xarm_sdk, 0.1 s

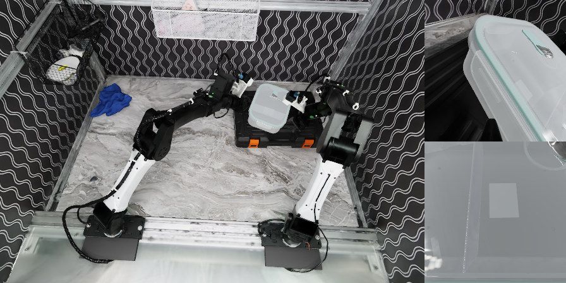R 449 -320 99, 25 67 -70, 95 -33 2, 79. L 497 -172 119, 34 -81 -47, -74 -54 39, 0. Camera -159 -36 855, 53 2 -85, 5 -100 1
right.set_servo_cartesian([448.6, -320.0, 99.1, 178.0, -45.4, 72.4])
right.set_gripper_position(727)
left.set_servo_cartesian([497.0, -171.5, 119.0, 140.0, -52.2, -20.4])
left.set_gripper_position(0)

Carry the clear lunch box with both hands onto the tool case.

right.set_servo_cartesian([437.0, -334.7, 102.4, 181.3, -46.4, 69.5])
right.set_gripper_position(730)
left.set_servo_cartesian([506.0, -155.1, 103.1, 142.2, -51.7, -20.2])
